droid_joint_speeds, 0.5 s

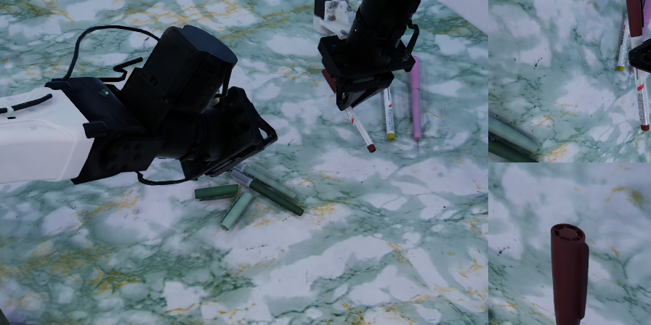R joints 28 126 109 -75 -10 1, 357 -82 79, -11 13 -98, 43 -89 -17, 9. L joints -43 80 45 -9 6 -67, 261 27 113, 42 -56 -72, 19 -72 67, 34. Camera -109 9 707, 49 5 -87, 10 -100 0

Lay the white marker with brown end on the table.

[-0.13, 0.24, 0.25, 0.03, 0.20, 0.49, 1.00, -0.02, 0.22, 0.39, -0.65, 0.03, 0.58, 0.65]
